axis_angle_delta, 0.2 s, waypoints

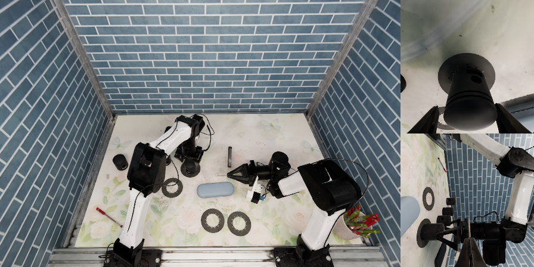R 264 -59 158, -6 100 0, 0 0 100, 2. L 385 108 66, -3 1 -100, -30 -95 0, 68. Camera -130 62 889, 64 0 -77, -1 -100 0

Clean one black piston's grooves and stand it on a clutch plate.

right position: 0.0 0.0 0.0; gripper: 0.0
left position: 0.1 -0.1 0.7; rotation: -0.45 -0.90 -0.02 0.9
